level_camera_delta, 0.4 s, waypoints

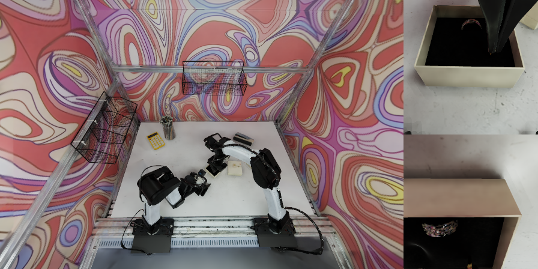R 83 862 402, -14 98 -17, 70 -3 -71, 2. L 16 893 358, 62 50 60, 69 0 -72, 91. Camera 907, 0 78 63, 100 0 0

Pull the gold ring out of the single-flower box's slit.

R498504504501501501498 L494435480504497496501
